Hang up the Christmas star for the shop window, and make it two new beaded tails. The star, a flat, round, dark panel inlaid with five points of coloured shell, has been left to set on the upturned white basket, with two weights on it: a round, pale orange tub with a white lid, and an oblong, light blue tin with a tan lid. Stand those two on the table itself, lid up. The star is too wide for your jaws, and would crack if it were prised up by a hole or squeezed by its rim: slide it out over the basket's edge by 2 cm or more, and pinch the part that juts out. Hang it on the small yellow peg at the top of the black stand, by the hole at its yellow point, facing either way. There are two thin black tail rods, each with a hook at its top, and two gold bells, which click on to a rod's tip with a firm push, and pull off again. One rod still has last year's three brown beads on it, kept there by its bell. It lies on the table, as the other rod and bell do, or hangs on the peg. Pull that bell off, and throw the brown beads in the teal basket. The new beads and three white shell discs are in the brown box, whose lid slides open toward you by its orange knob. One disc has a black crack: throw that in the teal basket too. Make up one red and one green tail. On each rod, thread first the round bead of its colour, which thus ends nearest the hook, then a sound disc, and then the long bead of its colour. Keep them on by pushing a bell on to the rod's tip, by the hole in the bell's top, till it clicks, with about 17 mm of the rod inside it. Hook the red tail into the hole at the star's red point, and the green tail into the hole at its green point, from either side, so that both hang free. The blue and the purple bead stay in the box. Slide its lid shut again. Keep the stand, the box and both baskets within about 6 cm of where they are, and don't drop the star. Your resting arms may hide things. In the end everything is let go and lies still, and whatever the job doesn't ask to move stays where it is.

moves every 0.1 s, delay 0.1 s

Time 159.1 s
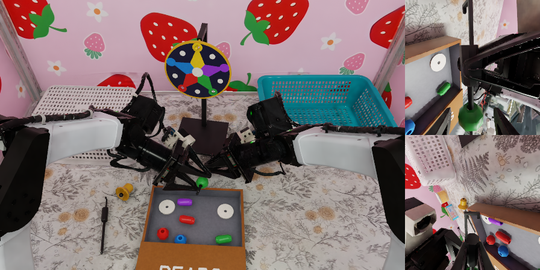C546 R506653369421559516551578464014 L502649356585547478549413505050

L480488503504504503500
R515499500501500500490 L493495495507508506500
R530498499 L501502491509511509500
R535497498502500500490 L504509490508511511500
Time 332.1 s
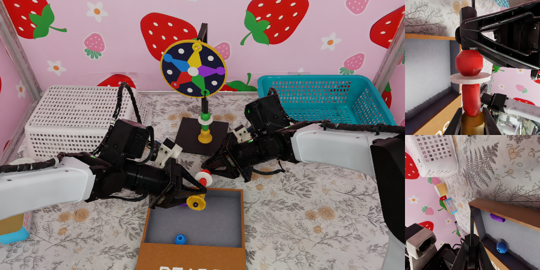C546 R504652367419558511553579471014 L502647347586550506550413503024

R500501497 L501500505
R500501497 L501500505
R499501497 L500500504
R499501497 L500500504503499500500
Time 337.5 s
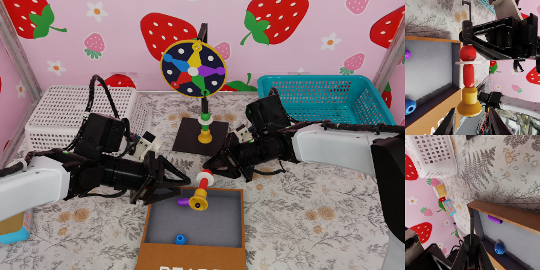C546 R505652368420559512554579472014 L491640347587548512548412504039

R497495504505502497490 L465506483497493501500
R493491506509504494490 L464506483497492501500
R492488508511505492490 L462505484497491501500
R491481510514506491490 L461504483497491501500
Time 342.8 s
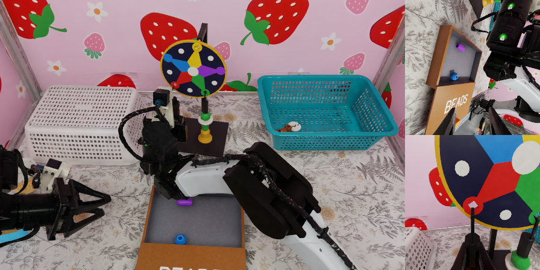C546 R485636408520493598598499480015 L455639335578550537545413521039

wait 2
R500500501
R501500503
R501500505
R502501506
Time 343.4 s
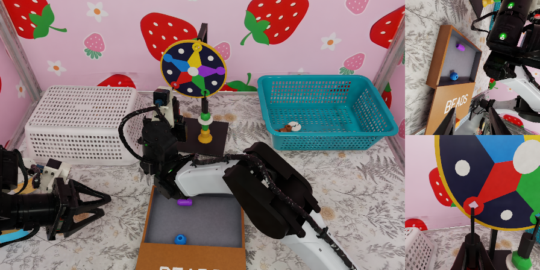C546 R485636409520493598598500480015 L455639335578550537545413521039

R502500505
R501501502
hold
hold
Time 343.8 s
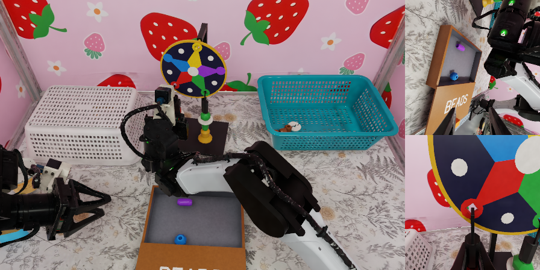C546 R486636410520493598598500480015 L455639335578550537545413521039

hold
R500500501
R500500502
R500500504
R501500505
R502500504
R502501503
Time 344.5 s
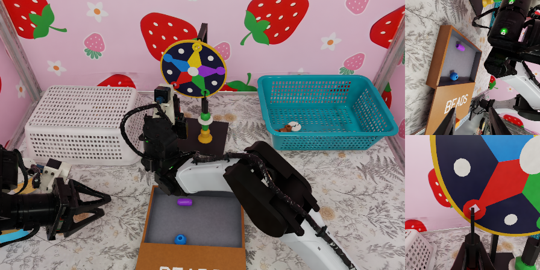C546 R485636411520493598598500480014 L455639335578550537545413521039

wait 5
R501499502
R502500503
R502500505
R502501505
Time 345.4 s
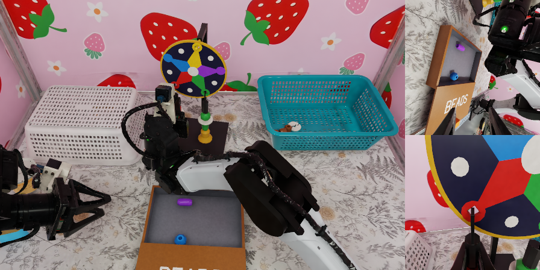C546 R486636412520493598598500480014 L455639335578550537545413521039

R501501505
R500501504
R500501502
R499500501
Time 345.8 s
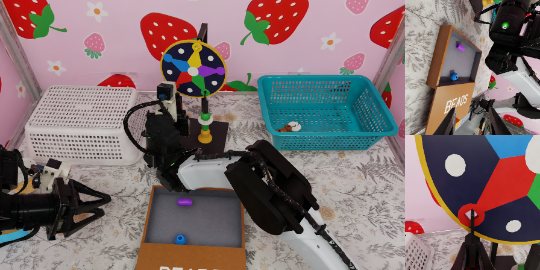C546 R487636414520493598598500480014 L455639335578550537545413521039

hold
hold
R499502500
R500503500
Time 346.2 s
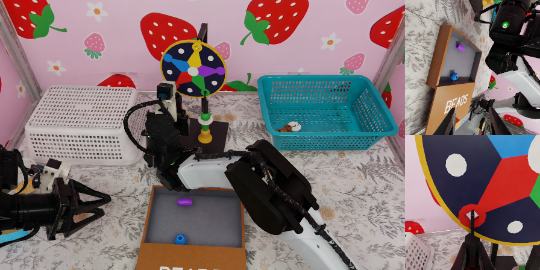C546 R487636414520493598598500480014 L455639335578550537545413521039

R500504500
R500503500
R502503499
R503502499
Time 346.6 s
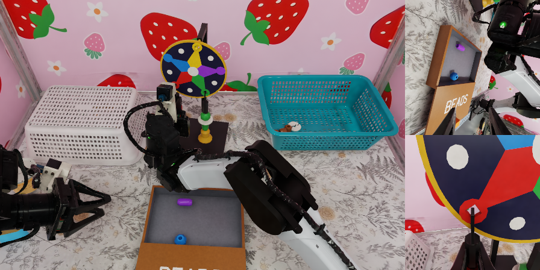C546 R486637414520493598598499480014 L455639335578550537545413521039

R505503499
R507504498
R509504497
R510505496
R510504496
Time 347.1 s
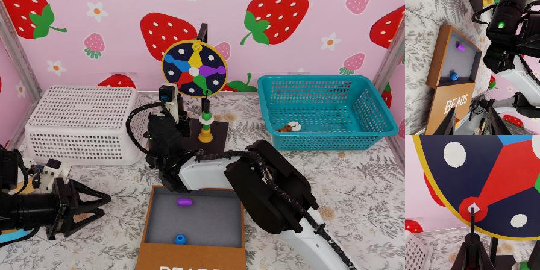C546 R488638414520493598598500480014 L455639335578550537545413521039

R508503495
R507502494
R506502494499499497490
R504501494498499497490
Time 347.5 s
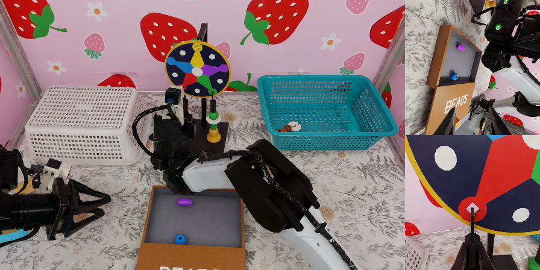C546 R491640414521492597598503479014 L455639335578550537545413521039

R502501495498499496490
R501500495497499496490
R501500495497499496490
R501500495497499496490
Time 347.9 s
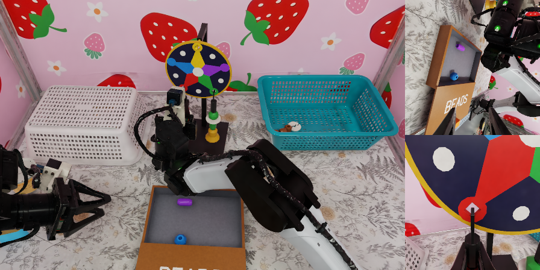C546 R491640414521491597598503479014 L455639335578550537545413521039

R501500495497499496490
R500500496498499496490
R500500498498500497490
hold
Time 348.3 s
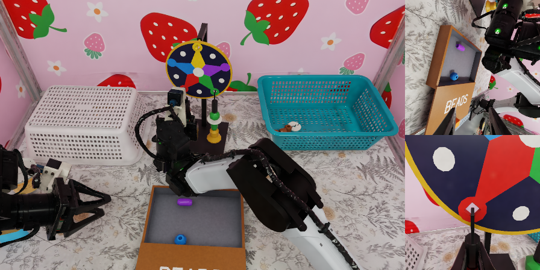C546 R492640413520492598598501480014 L455639335578550537545413521039

hold
hold
hold
hold
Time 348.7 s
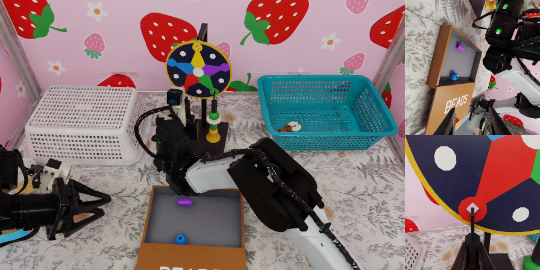C546 R492640413520493598598499480014 L455639335578550537545413521039

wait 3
R500500499501500501540
R499500499500500501540
R498499496501500501531
R497496494
